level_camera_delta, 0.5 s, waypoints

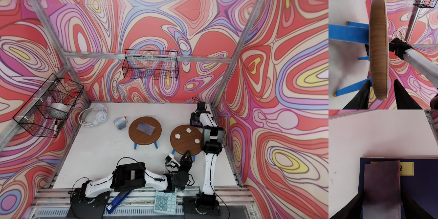R 304 879 693, 12 84 52, 97 0 -22, 67. L 170 788 349, 33 1 94, 2 -100 0, 44. Camera 915, 3 74 67, 100 -4 0

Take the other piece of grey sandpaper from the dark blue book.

R501444497502495498489 L499500500500500500461
